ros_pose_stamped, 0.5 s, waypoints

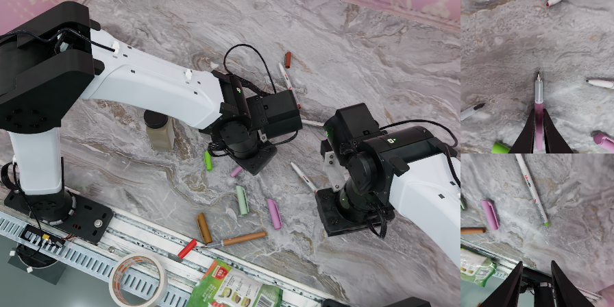R 147 -183 82, -1 0 -100, 55 -83 0, 41. L 237 6 13, 24 -10 -96, -39 -92 0, 10. Camera -84 -78 703, 40 16 -90, 38 -93 0
right_pose: {position: {x: 0.1471, y: -0.1826, z: 0.0821}, orientation: {x: 0.958, y: 0.288, z: -0.004, w: 0.001}}
right_gripper: {position: 0.0413}
left_pose: {position: {x: 0.2366, y: 0.0055, z: 0.0133}, orientation: {x: 0.971, y: -0.196, z: 0.131, w: 0.024}}
left_gripper: {position: 0.0101}

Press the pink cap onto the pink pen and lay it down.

right_gripper: {position: 0.0402}
left_pose: {position: {x: 0.2279, y: 0.0041, z: 0.0788}, orientation: {x: 0.975, y: -0.157, z: 0.102, w: 0.121}}
left_gripper: {position: 0.0000}
